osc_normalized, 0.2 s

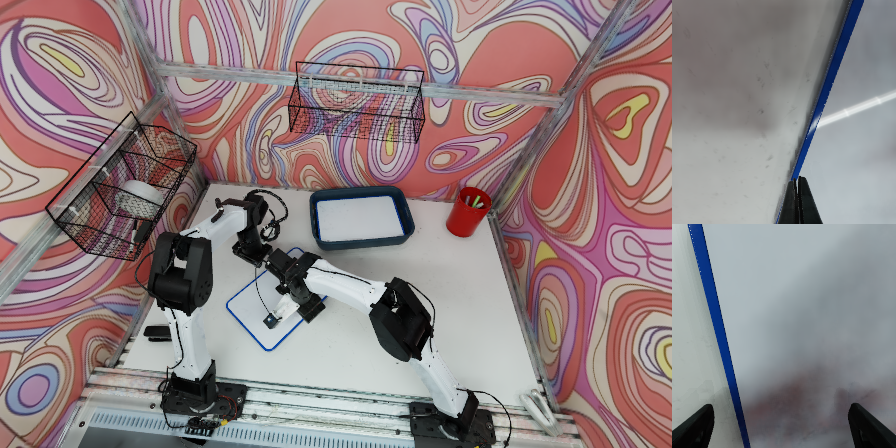R 253 106 36, 10 12 -99, 62 77 16, 90. L 364 253 52, -4 -1 -100, -41 -91 3, 0. Camera -116 -9 881, 63 3 -78, 8 -100 3

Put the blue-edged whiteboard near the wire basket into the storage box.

[0.002, 0.003, -0.006, 0.000, 0.000, 0.000, -0.85, -0.001, 0.000, -0.036, 0.004, 0.002, -0.201, 1.00]
